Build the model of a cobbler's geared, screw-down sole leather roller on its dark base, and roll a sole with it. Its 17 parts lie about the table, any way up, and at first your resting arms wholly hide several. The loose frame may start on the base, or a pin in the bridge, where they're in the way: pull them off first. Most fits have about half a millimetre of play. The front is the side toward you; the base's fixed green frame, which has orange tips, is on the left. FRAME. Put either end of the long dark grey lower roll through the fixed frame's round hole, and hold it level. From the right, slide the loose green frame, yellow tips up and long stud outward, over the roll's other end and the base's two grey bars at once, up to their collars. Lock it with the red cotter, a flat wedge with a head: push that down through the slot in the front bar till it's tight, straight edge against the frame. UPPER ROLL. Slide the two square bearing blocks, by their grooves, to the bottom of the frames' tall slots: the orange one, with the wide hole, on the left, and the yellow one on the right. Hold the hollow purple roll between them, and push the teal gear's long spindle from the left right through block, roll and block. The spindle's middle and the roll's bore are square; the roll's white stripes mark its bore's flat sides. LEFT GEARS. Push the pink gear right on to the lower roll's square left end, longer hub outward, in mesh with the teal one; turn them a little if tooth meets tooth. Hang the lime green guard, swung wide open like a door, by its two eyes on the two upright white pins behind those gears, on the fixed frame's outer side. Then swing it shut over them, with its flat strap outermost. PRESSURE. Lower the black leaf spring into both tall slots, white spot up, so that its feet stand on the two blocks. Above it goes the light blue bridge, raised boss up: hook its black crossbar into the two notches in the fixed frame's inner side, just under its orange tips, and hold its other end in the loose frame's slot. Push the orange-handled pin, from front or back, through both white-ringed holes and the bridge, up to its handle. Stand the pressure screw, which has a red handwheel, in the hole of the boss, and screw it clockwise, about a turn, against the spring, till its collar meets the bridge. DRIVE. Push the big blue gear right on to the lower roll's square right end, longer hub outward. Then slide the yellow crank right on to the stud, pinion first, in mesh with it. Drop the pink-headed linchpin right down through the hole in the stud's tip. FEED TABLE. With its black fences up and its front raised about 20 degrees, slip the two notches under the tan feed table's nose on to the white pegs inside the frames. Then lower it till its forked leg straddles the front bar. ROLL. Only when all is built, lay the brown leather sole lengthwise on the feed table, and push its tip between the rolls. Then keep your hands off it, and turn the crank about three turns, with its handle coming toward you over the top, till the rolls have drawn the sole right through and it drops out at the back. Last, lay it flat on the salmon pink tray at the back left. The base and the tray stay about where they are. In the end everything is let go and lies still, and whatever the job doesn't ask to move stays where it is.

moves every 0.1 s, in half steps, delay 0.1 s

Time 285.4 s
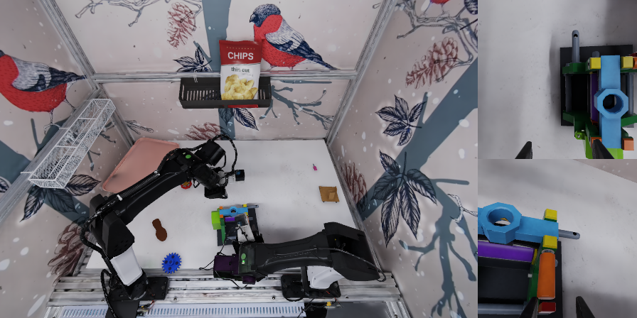C551 R514689327504553585596474512026 L490678356532593518509516402046

R515500490453508538500 L347596627518530598500
R506504489451502537500 L344580624514534598500
R493508483453492538500 L337572615506538600500
R485506481455486542500 L329570606498542603500
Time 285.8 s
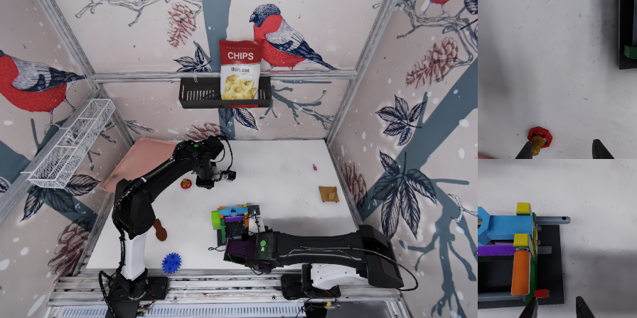C551 R520687327499569572600495507026 L470692375496597524490523403046

R473492479459476551500 L334570587490540596500
R463478480465470558500 L345568572483538588500
R455460487478458567500 L381566550486528565500
R447448493488450575500 L413564536491522547500
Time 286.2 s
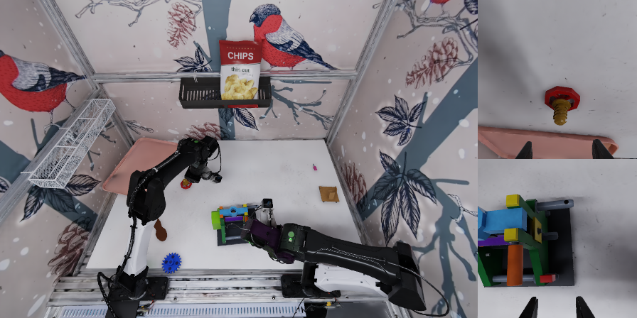C551 R523686327478579558598520509026 L449702388464591523469512406046

R449452507505448568500 L446546521495516531500
R447454519517446561500 L466534514496512525500
R448458522527450548500 L476524512498508521500
R451456524532454537500 L477522508497506519500
